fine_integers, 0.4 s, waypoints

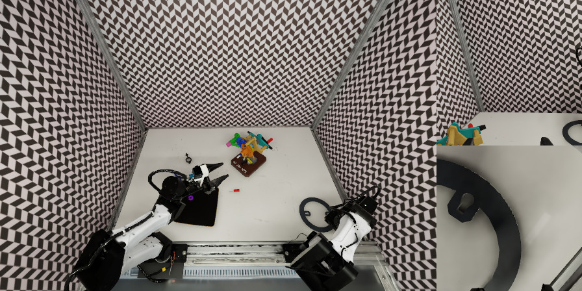R 94 -430 59, 14 -21 -97, -82 -58 0, 39. L 220 50 311, 33 -91 25, -90 -38 -20, 45. Camera -120 56 881, 63 1 -78, 0 -100 -2
9379,-42974,5890,26672,-13786,3370,3886,22045,5002,31063,11778,-10229,17573,4479

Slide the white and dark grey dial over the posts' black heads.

10292,-44173,3237,26617,-13601,3868,3864,22047,5001,31057,11788,-10229,17566,4518
